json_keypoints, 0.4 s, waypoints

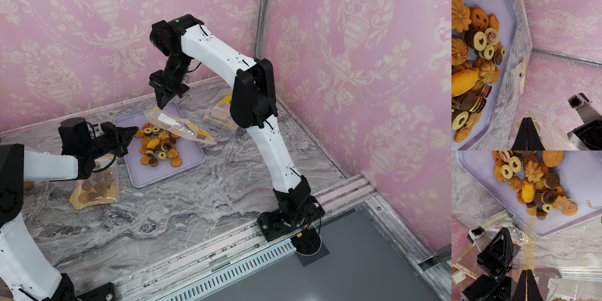R 401 -55 220, 2 49 -87, -68 -63 -37, 3. L 426 47 135, 51 -82 -27, 27 -15 95, 0. Camera -200 -9 712, 58 -25 -78, -40 -92 -1
{"right": {"points": [398.7, -114.3, 324.4, 408.9, -48.0, 224.3, 393.6, -62.2, 215.9]}, "left": {"points": [364.9, 145.1, 167.5, 428.4, 45.4, 144.6, 423.0, 48.3, 125.6]}}

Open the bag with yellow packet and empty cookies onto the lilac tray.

{"right": {"points": [399.6, -113.0, 323.0, 408.2, -48.1, 221.9, 394.9, -61.1, 214.5]}, "left": {"points": [363.2, 148.9, 169.4, 426.6, 49.1, 146.5, 421.2, 52.1, 127.5]}}
